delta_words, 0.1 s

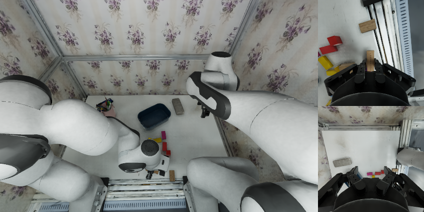R 239 586 457, 2 100 -3, 1 -3 -100, 85. L -33 831 212, 0 100 1, -25 1 -97, 23. Camera 895, 1 77 64, 100 -1 0

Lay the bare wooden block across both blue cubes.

L left 33 up 37 away 43 ccw 7 close 22
